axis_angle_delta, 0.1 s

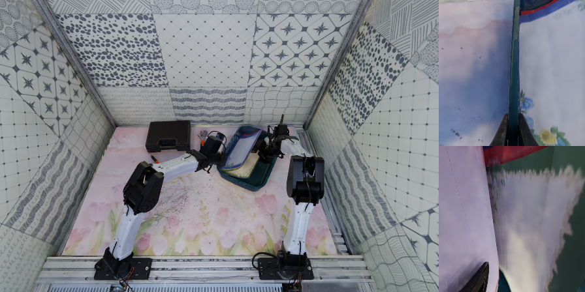R 489 -229 65, 31 61 -73, -37 -63 -68, 54. L 477 -74 63, 57 -42 -71, -41 -89 20, 8. Camera -110 -59 890, 62 0 -78, 0 -100 0

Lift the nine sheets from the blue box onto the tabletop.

right position: -0.8 -1.0 -1.7; rotation: -0.90 0.44 0.05 10.0; gripper: 6.2
left gripper: 0.3
